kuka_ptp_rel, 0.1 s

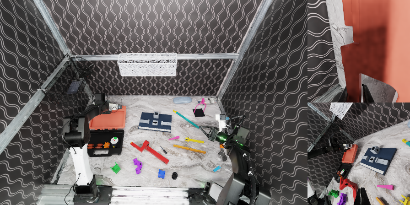R joints -29 69 38 -11 -77 5, 300 -286 221, 62 77 -16, 45 -52 -72, 0. L joints 4 126 91 -11 1 91, 574 346 70, 68 4 -74, -73 -3 -68, 19. Camera -82 -44 870, 66 4 -75, 3 -100 -3

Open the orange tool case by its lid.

L: PTP_REL {A1 -0.04, A2 2.13, A3 3.53, A4 -3.59, A5 -0.11, A6 -0.02}
L: GRIP(14.7)
